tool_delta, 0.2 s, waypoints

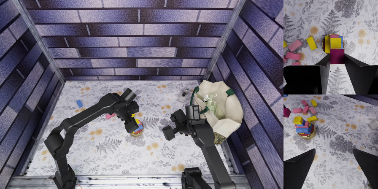R 167 715 379, -33 78 54, 86 2 50, 82. L -62 738 418, 29 94 15, 46 0 -89, 25. Camera 888, 0 77 64, 100 0 0

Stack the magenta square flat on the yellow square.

R500500500500500500499 L512500507500500500496
